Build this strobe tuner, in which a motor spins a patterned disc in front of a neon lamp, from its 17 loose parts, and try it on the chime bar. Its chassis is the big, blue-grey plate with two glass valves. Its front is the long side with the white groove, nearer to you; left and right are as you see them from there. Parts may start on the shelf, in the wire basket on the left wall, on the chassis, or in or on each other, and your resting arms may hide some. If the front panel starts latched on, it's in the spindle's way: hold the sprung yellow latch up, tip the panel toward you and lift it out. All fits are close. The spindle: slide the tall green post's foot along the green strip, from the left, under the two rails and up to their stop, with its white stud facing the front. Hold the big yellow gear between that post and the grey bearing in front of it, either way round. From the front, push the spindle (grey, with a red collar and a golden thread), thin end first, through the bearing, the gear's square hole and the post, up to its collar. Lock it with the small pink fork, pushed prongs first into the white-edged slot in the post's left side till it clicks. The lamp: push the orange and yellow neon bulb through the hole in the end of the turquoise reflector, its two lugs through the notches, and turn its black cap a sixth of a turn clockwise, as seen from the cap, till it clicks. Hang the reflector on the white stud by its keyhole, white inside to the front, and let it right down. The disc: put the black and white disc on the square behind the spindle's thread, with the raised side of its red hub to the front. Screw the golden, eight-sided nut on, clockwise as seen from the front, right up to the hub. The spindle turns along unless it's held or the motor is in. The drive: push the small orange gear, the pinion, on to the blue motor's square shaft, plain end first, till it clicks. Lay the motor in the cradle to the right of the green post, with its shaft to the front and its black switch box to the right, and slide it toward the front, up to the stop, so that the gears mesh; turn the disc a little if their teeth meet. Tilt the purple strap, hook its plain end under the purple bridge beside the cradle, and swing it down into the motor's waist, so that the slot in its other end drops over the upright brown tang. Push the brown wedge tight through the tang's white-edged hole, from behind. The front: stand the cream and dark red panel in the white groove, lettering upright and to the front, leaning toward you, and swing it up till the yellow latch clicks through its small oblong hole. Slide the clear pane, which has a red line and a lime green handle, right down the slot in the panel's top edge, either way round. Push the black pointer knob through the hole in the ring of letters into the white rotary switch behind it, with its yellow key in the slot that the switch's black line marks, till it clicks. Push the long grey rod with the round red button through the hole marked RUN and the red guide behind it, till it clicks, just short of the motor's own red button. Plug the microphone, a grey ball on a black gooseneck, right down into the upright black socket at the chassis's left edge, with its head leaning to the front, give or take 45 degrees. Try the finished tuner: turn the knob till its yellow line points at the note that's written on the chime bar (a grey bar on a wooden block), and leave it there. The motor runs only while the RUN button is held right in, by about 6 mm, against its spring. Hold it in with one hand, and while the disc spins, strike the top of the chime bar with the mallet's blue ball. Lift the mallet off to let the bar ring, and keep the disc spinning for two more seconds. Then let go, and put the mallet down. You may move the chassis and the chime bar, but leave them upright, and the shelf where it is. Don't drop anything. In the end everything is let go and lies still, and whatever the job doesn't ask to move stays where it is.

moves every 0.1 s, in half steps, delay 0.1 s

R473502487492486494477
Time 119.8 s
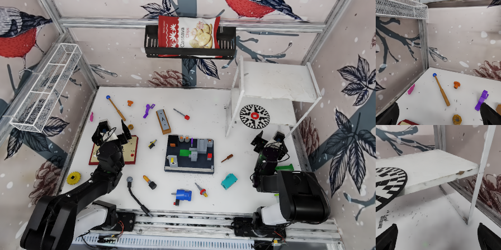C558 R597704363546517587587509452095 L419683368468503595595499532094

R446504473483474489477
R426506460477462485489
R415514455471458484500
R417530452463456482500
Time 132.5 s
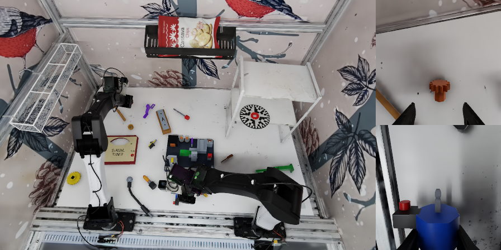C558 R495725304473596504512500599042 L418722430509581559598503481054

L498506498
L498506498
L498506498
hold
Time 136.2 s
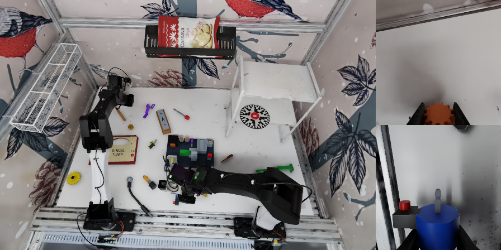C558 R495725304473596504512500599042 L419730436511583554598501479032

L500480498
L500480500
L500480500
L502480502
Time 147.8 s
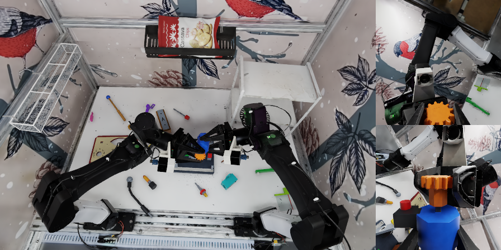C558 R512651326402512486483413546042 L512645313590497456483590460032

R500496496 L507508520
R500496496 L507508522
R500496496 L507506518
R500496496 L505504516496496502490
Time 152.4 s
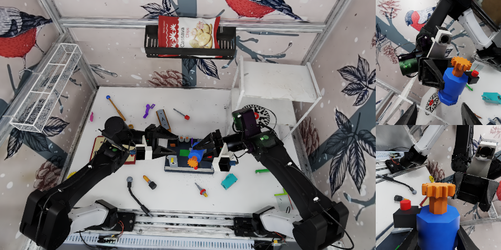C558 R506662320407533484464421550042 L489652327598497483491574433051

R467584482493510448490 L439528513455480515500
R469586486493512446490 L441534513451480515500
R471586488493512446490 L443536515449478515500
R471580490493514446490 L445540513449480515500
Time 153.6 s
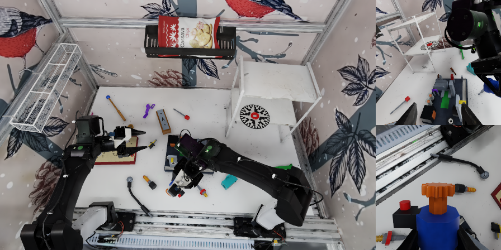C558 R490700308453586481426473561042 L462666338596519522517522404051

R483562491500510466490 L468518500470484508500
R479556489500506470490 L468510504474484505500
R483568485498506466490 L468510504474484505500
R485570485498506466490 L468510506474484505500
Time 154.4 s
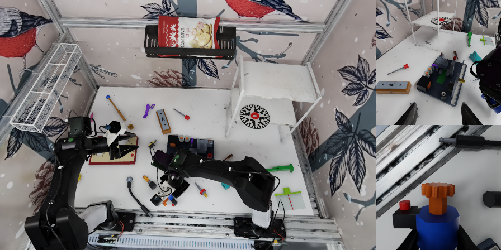C558 R483722304481596479425500567042 L450674342587538533537496407051

R502538496504500492490 L468510508472482506500
R506520496 L462512508468480508500
R508512494 L453514515464476508500
R510512491502498494490 L457516512464476508500
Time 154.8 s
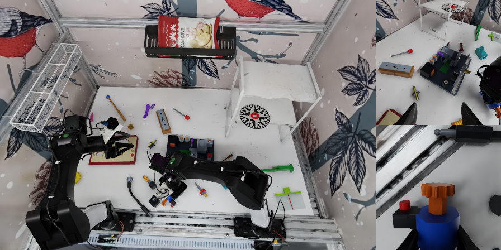C558 R482725304482596480426500567042 L444677344580548536547486413051

R512514491500498494490 L464514508468480506500
R511512489500498494490 L480504501478486501500
R512512491500498494490 L482500503482488499500
R508508494 L484498503484488499500
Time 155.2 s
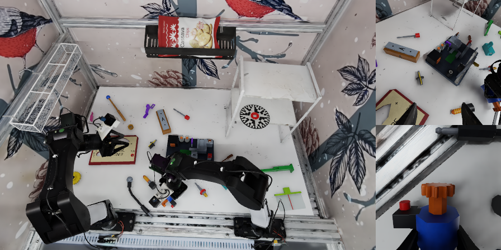C558 R483726304483597480426501567042 L439680346575555536554479419051

R504504498 L482496505486488499500
R504504498 L484496505486490499500
R504504498 L484496505486490499500
R504504498 L486496505486490499500
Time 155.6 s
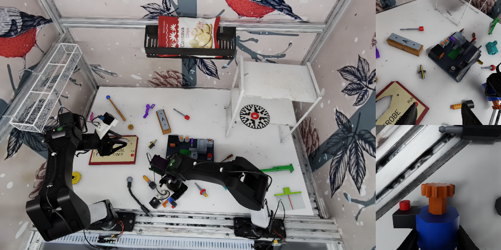C558 R483727303484597480426501567042 L436682347572560535559474423051

L486496503488490497500
L492492502492492496500
L496490500494494496500
L500488500498496494500
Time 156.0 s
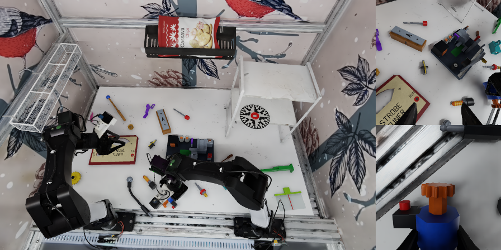C558 R484727303484597480426502567042 L434683347570562535562472426051

L502486500498498494500
L502486500498498494500
L502486500500498494500
L502488500
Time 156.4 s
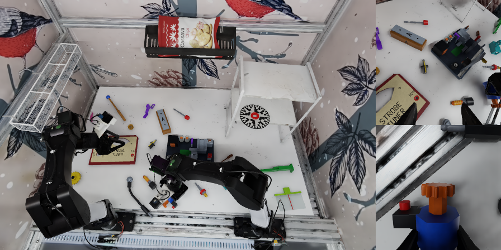C558 R484727303485597480426502567042 L434682347570562535562472427051

L504492500
L504492500
L504492502
L504492502
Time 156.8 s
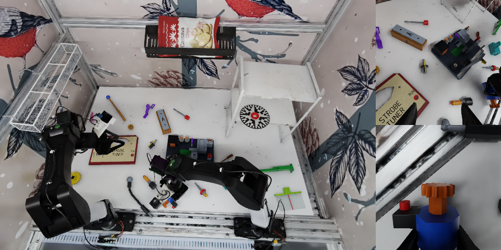C558 R484727303485597480426502567042 L434682347570562535563470428051

L504494502
hold
hold
hold
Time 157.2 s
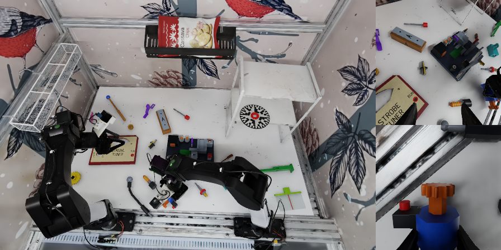C558 R484727303485597480426502567042 L435681347571561536562470428051

hold
hold
R500510504 L517514487502516502534
R502520508500502502490 L533526474506532504534
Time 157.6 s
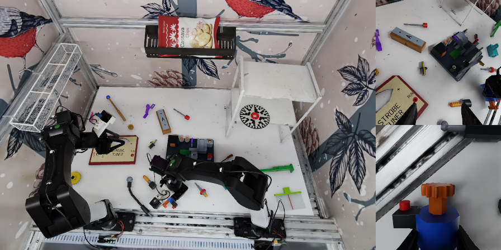C558 R484727303485597480426502567042 L435681347571561536562470427059

R500522508 L544538464508546504518
R497520510 L550544457510552503500
R491508513502502506519 L547548453510554503500
R489506513502502506519 L547546451510554503500
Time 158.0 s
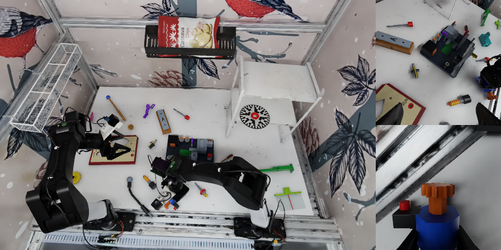C558 R485730302486597479426504567042 L441686343576561522544475414084

R495492514502502504517 L545544451512554503500
R499478516 L543544450512554503500
R503464518 L541544450510554503500
R501450520 L541546450510556505500
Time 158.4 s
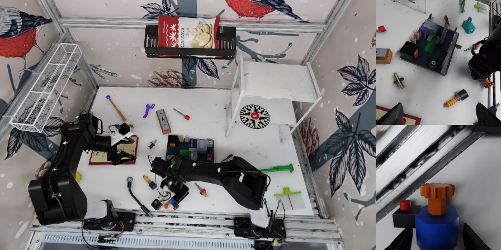C558 R485730302487597479426504567059 L449691338580560505520482404084

R499454522502502506500 L541548448510556505500
R497462518504500506500 L537550446510554507500
R520452527503514514500 L535554444509554510500
R536436538501528522500 L533556446509554512500
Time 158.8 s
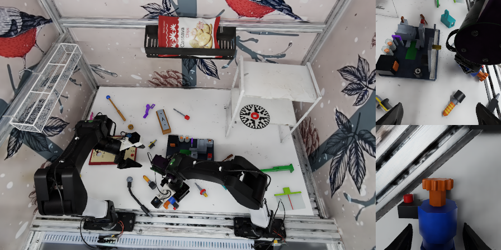C558 R486728303487597479427506568059 L457695333579560488493489401084

R532438536501526522500 L518546459507540510500
R530436536499532526500 L518550459509538510500
R530444534495536526500 L522552455511542511500
R548448531493542526500 L533562446511550511500
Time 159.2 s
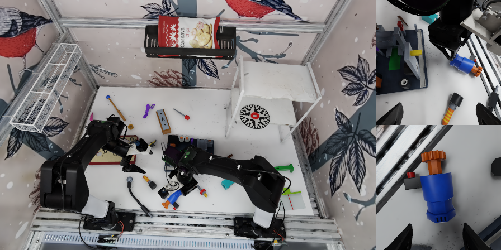C558 R495720308477596481438501579059 L463700328574562475473494404084

R548440541494548530500 L537568444511554511500
R544440542496548534500 L535572446511552511500
R542444540496546534500 L537574446513552513500
R540450538496544532500 L537576448513546511500
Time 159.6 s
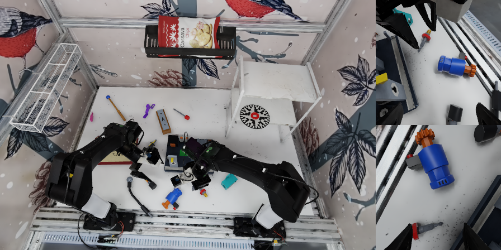C558 R506714314463592486461498592059 L472708320564565459448498415084

R536452536496542532500 L535580448513538511500
R520460529498532528500 L520568463511526509500
R524460529500532528500 L505548480509514510500
R530460532500536530500 L494530494505506510500
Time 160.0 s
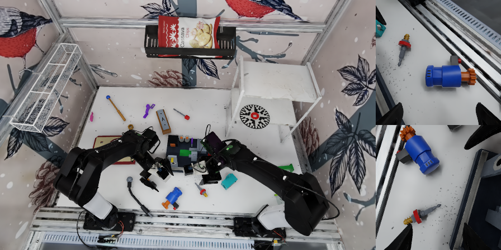C558 R513710318453588492480499598059 L478715313556568452433502425084

R542458538498542532500 L488524495501502510500
R544454542500546534500 L485522491499502510500
R542454540500544534500 L483520489499502510500
R542456540500544534500 L483520489499502512500
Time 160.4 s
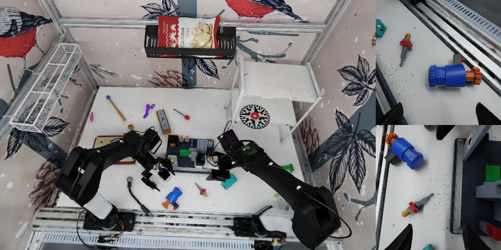C558 R522707322444583501503500600059 L479716314556568453434504425084

R542458540500542534500 L485516489497502510500
R544458540502542532500 L490512493498500508500
R544458540502542532500 L494506492
R546456540504542532500 L496502494
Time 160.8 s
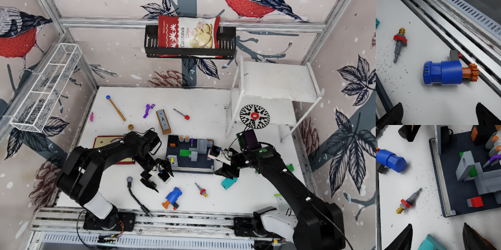C558 R533704328437576515531506595059 L477718313553571453433500426084

R546456540504542532500
R548456539504542532500 L500496500
R544454540504540530500 L502496500
R538456536506534528500 L502496500
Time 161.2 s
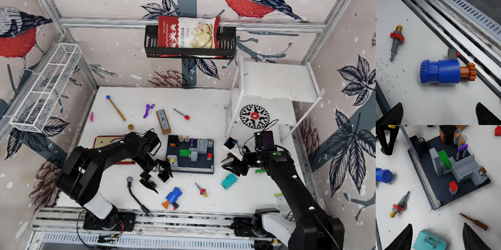C558 R543701333434569530553514584059 L476719313552571453433499425084

R530458532507528524500 L502496500
R517466523509518520500 L502496500
R513468521511514515500 L502496500
R513468521511512513500 L502496500
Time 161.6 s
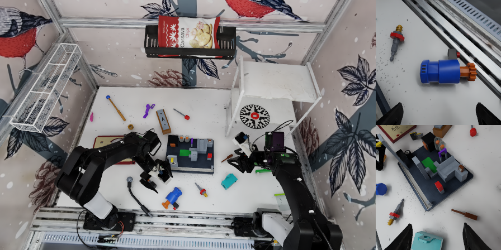C558 R547699336434565537562520576059 L476719313552571453434499425084

R515468523511512513500 L502496500
R515466523513512511500
R515466521513512511500
R515466521513512511500
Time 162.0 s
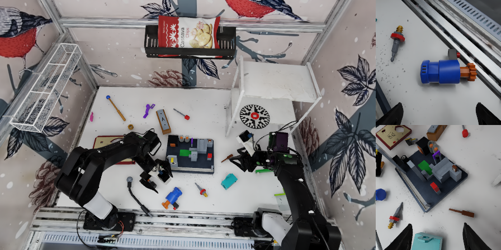C558 R550698337434564540566523571059 L476718313552571453434500425084

R515466521513510511500
R511468519515508509500
R505470518514504507500
R503472516514500505500
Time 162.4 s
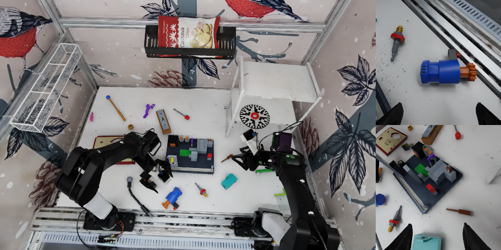C558 R552697338435562544570526567059 L476718313552571453434500425084

R501474514514500505500
R501474514516500503500
R501474514516500503500
R501478512514500503500
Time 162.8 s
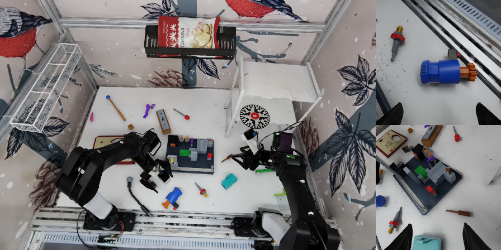C558 R552695339435561545570525567059 L477718313552571453434500425084

R500484508508500502500
R500492504
hold
hold
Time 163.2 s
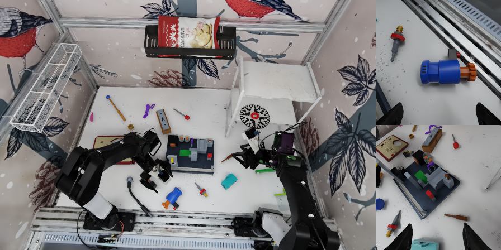C558 R552694340434558547569523568059 L477718313552571453434500425084

hold
L517518483498502498500
L530534470498502496500
L530536470
L525526487
L522516501500496494500
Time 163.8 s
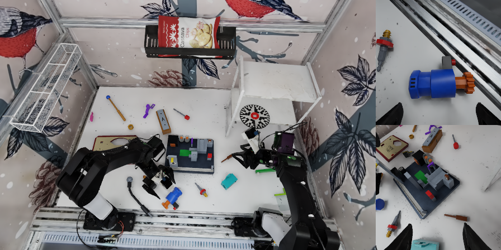C558 R552694340434558547569523568059 L480723307551571450431499428084

L520516503500496494500
L516518497
L516520493
L514522493
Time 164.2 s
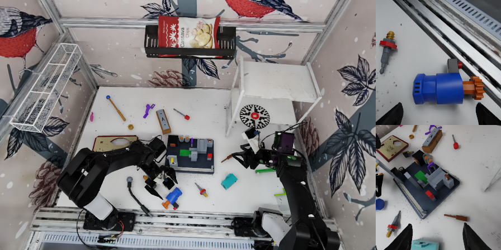C558 R552694340434558547569523568059 L482724307553570452432501427084

L514522493
L514524491
L512520493
L510516497
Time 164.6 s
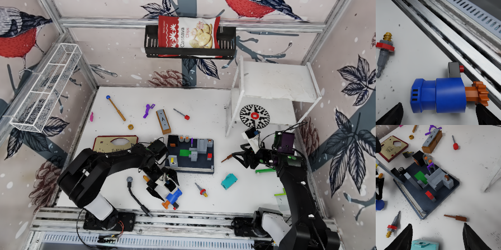C558 R552693340434558548569523568059 L483726305553570452432501427084

L506514500496498500491
L504512500496498500492
L502512498496500500495
L502512498
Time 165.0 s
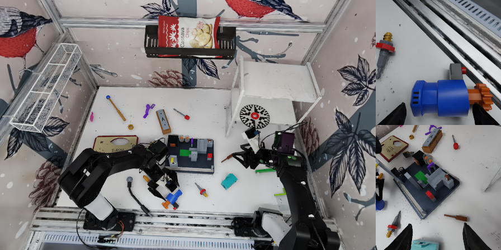C558 R552693340434558547569523568059 L484726306553570453433501426077

L502510498
L500504498
hold
hold
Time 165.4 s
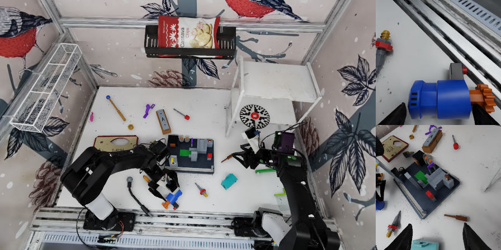C558 R552693340434558547569523568059 L484727305553569451433500426076

L500500500500500500460
L500500500500500500460
L500500500500500500460
L500500500500500500460
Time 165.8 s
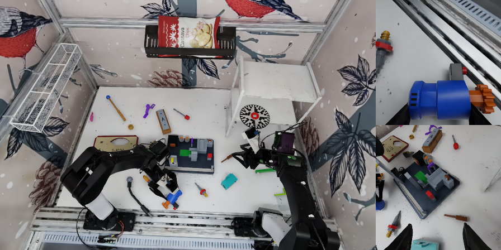C558 R552693340434558547569523568059 L484727305553569451433500426064

L500500500500500500460
L499480512
L499460522
L499462520
L501470516
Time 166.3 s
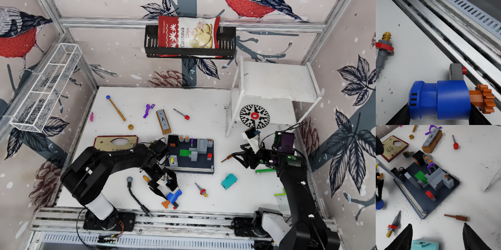C558 R552693340434558547569523568059 L485724307553569451433500426064

L496484504
L496486500
L498488504
L500488506
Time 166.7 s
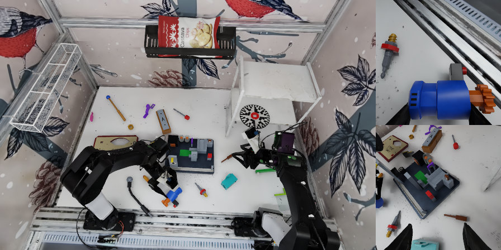C558 R552693340434558547569523568059 L484724307553569450433498426064

L500488508
L502490508
L500492504
L500496502
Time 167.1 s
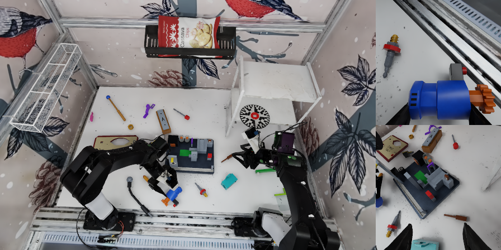C558 R552694340434558547569523568059 L484723308553569450432499426064

L500496502
hold
hold
hold
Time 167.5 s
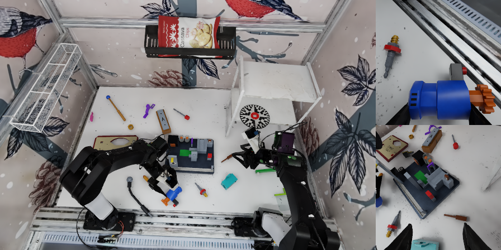C558 R552694340434558547569523568059 L484722308553569451432499426064

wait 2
L492460506502492500490
L485420511502484502490
L504392536502474502490
L523390553498468506490
